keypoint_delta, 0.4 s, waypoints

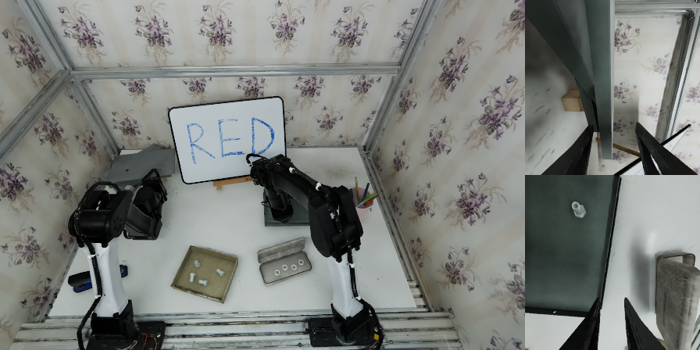R 76 778 478, 23 97 -1, 20 -6 -98, 27. L -400 770 652, -20 6 98, -2 -100 6, 50. Camera 863, 0 76 65, 100 0 0

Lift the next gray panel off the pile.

R453473474476503506502502506 L500505501500499500500508497
